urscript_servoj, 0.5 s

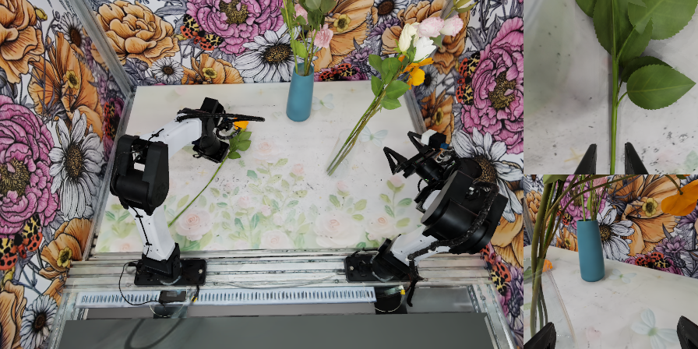R joints -41 88 20 66 -73 0, 318 -368 185, 85 53 0, 53 -85 -1, 95. L joints -17 109 76 -48 2 11, 365 184 55, 14 -8 -99, -47 -88 0, 23. Camera -160 22 888, 48 1 -88, -1 -100 -2
servoj([-0.7140, 1.5301, 0.3523, 1.1595, -1.2684, -0.0036]) # right
rq_move(0) # right
servoj([-0.2916, 1.9072, 1.3335, -0.8430, 0.0390, 0.1867]) # left
rq_move(194) # left

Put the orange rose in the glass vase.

rq_move(1) # right
servoj([-0.2980, 1.9595, 1.2783, -0.7404, 0.0348, 0.1904]) # left
rq_move(195) # left
